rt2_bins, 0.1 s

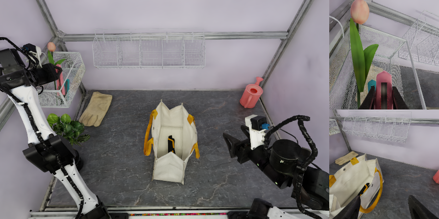R 202 -175 355, 89 38 -26, 39 -92 -2, 69. L 504 504 374, 88 -15 -46, 1 -95 31, 25. Camera -115 59 866, 63 -1 -77, -1 -100 0

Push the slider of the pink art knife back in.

0 128 128 128 128 128 128 62 128 128 127 128 129 128 255
